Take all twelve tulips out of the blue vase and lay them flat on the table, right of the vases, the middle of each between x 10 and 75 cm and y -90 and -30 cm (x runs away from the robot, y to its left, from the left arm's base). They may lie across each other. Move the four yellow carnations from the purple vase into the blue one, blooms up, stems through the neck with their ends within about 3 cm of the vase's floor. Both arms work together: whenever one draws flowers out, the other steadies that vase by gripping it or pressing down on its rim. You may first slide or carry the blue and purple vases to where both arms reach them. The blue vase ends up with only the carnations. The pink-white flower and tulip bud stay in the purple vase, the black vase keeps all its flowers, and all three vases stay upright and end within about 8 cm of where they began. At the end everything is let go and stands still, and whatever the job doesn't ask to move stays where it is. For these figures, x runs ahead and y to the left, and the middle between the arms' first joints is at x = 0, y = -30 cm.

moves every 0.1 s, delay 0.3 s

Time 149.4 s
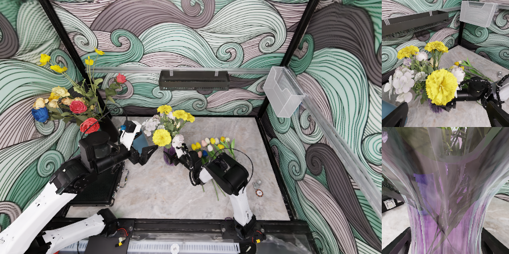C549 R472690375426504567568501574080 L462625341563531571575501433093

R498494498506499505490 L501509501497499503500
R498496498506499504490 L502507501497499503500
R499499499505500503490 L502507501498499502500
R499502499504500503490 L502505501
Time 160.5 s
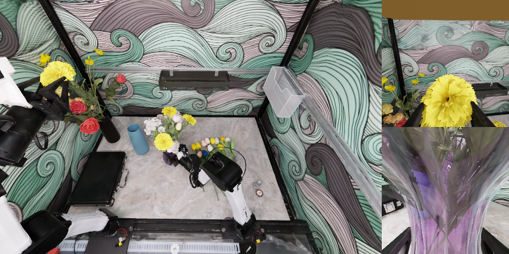C549 R472691375426496567568500574080 L420555335509481598600501491051

L522520538492501505500
L522522537492501505500
L520520533492501504500
L521520535493501504500
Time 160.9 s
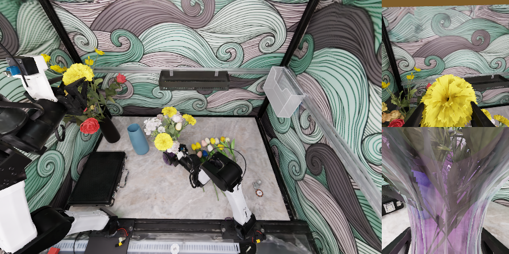C549 R472691375426496567568500574080 L425561345510490599599504490051

L520517534494501504500
L517513528495501503500
L515516529495500503500
L512521529493499504500
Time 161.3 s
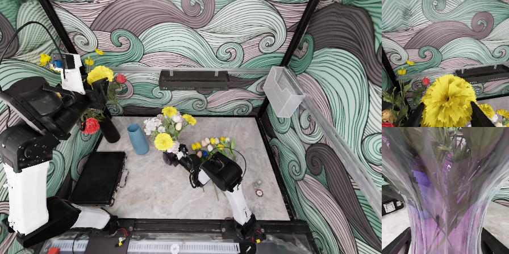C549 R472691375426496567568500574080 L432569358511501599599509489051

L508517521495499503500
L507522525493499504500
L507526528493498504500
L505522524494498503500
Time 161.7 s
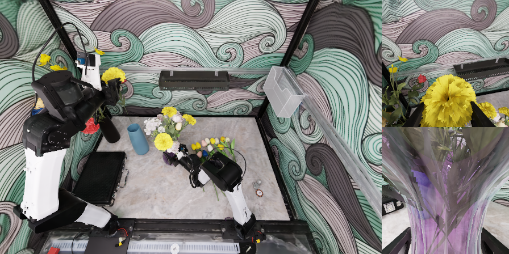C549 R472691375426496567568500574080 L436575367511508599599511488051

L508528526493498504500
L508529528492498504500
L506523523494498503500
L509526527493499503500
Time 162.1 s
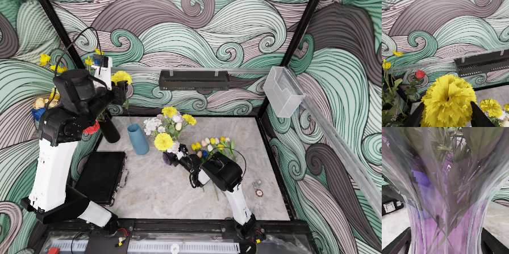C549 R472691375426496567568500574080 L438582374509516598598514489051

L511529527493501502500
L510524522494501501500
L513527525493503498500
L516527528493505494500
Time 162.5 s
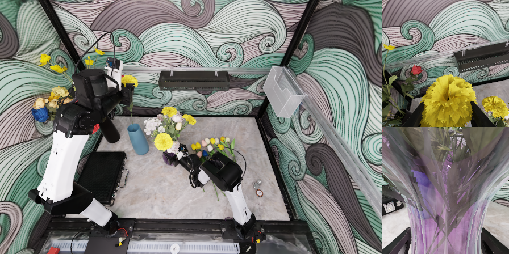C549 R472691375426496567568500574080 L440590380508523597598517488051

L505532529492504491500
L494535528491502490500
L495526519494502492500
L493521516495502490500
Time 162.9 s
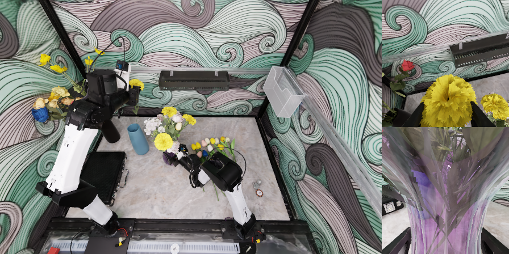C549 R472691375426496567568500574080 L443598387511531595598514484051

L490521517495502488500
L493516513496502489500
L491518513496502489500
L489519514496502488500
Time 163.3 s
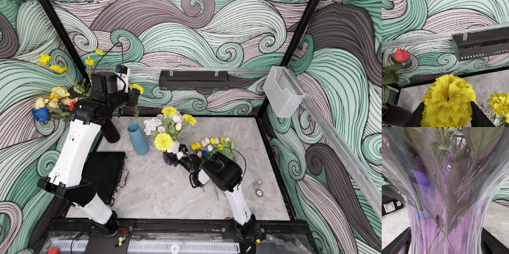C549 R472691375426496567568500574080 L438608394512539591599506485051

L491518513496502489500
L486518514497500490500
L484516517498499491500
L483517519499499492500
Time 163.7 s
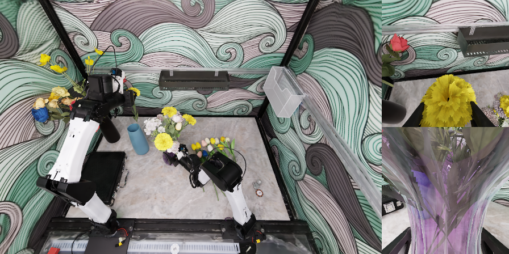C549 R472691375426496567568500574080 L431616398514544589599495486051

L478518521500497494500
L477521524501496496500
L480519522501496497500
L489526513498497499500
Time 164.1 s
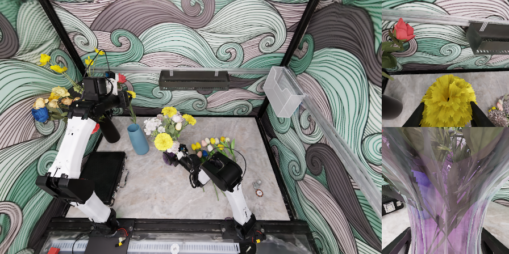C549 R472691375426496567568500574080 L424621401516547587598486490051

L498533503496499499500
L502533498494500500500
L502516496
L502503495
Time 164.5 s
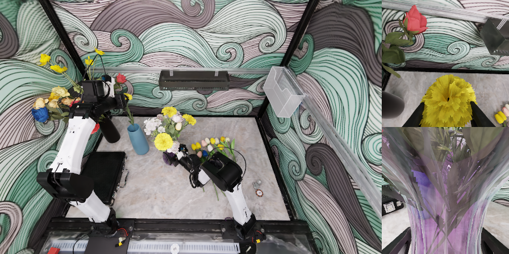C549 R472691375426496567568500574080 L417630405513550586598483495051

L502503496499501500531
L502503497499501500531
L502502497500500500517
L501500497
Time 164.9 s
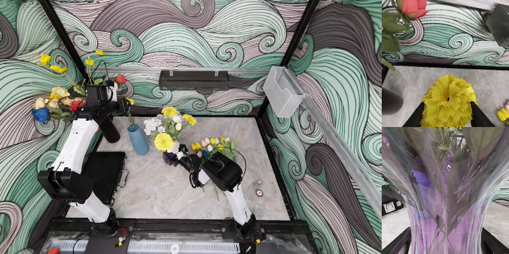C549 R472691375426496567568500574080 L417636405513552584598482496058

L501497498
L501493500
L499481495
L498470491
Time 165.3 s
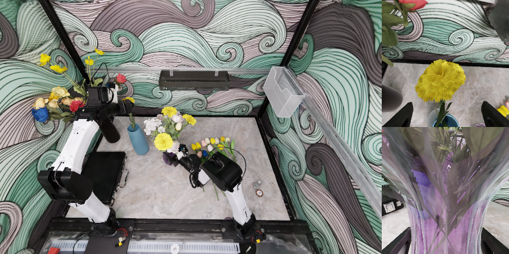C549 R472691375426496567568500574080 L418638404514554583598482496081

L502455482502501501500
L507448475501503501500
L518466472498506502507
L529489471495509503507
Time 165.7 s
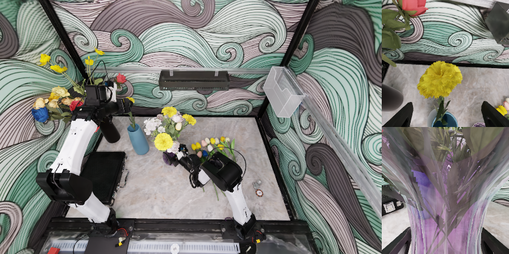C549 R472691375426496567568500574080 L418632402514552584598482495081

L538507472492512504500
L540510473493513504500
L538505473496513504500
L538502472498513504500
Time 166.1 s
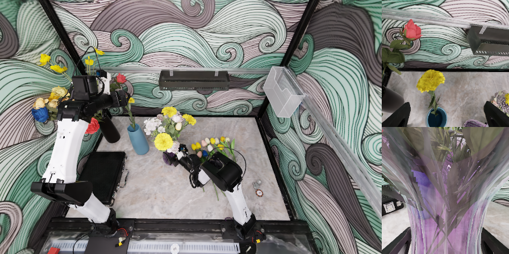C549 R472691375426496567568500574080 L423617394518548586598483490088

L526503480498509504500
L526507482498509504506
L529511482498510505506
L537512478498512505500
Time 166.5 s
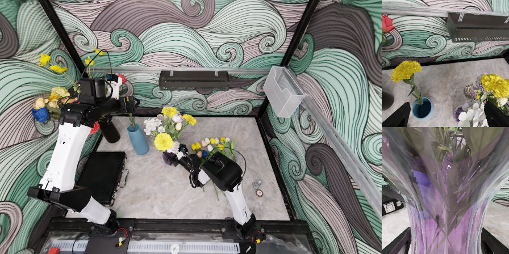C549 R472691375426496567568500574080 L435616385528550582596484477088

L527508484499509504500
L522507485500507504500
L521508486500506504500
L523509486500507504500
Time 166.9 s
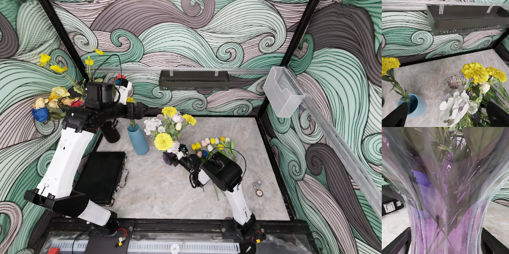C549 R472691375426496567568500574080 L446618378536552577593486466093

L523507489501507504500
L517505493501505503500
L513504496501504503500
L511503497502503503500
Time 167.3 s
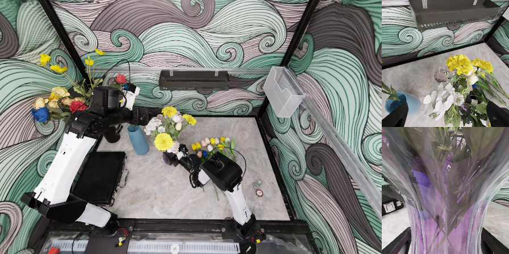C549 R472691375426496567568500574080 L453620372541553574590487459093

L510503497502503503500
L509503497502503502500
L509502498502503502500
L509502499502503502500
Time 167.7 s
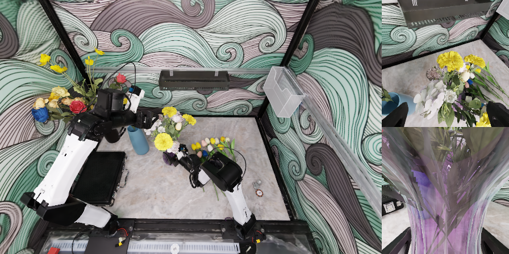C549 R472691375426496567568500574080 L457621370544554572589488455093

L509502499501502502500
L506502501501502502500
L504502502
L502502503
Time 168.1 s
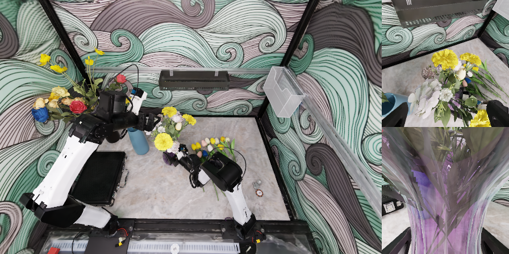C549 R472691375426496567568500574080 L460621368546554571587489453093

L502502503
L502502503
L502502503
L502502503
L502502503
L502502502
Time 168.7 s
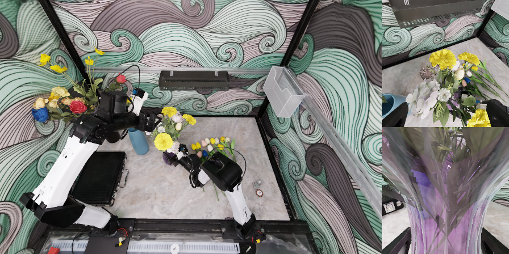C549 R472691375426496567568500574080 L461621368546554571587489452093

L502502502
L502502502
L501502502
L501502502
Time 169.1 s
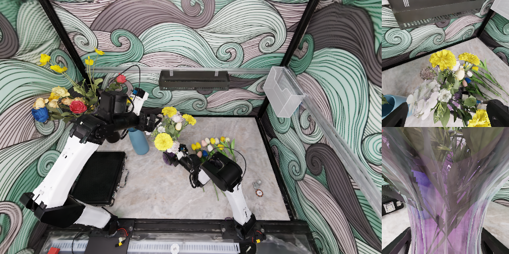C549 R472691375426496567568500574080 L461621368546553571587490451093

hold
hold
hold
hold
